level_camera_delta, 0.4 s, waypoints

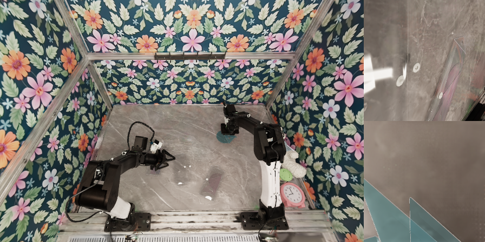R 281 886 606, 1 96 27, 100 -1 -1, 16. L -67 812 377, 85 52 12, 51 -85 10, 69. Camera 902, 0 78 62, 100 1 0

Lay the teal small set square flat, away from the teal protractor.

R502470494497500499495 L486448494500504500501
